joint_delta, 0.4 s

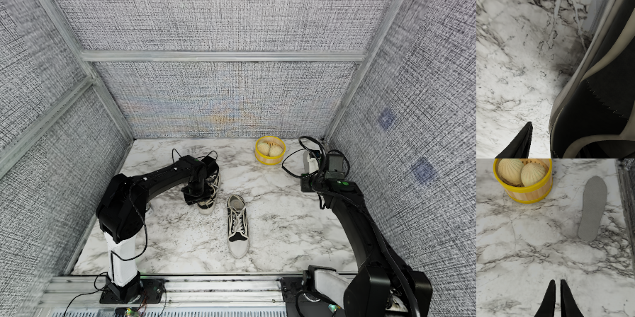R joints -7 71 54 -32 -5 -4, 343 -330 177, 64 1 -77, 0 -100 -1, 4. L joints -33 118 88 -66 -5 -54, 312 120 53, -3 13 -99, 36 -92 -13, 43. Camera -59 -53 800, 64 -1 -77, -1 -100 0

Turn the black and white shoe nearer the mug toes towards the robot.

R500500500501500500499 L501508457548514512499
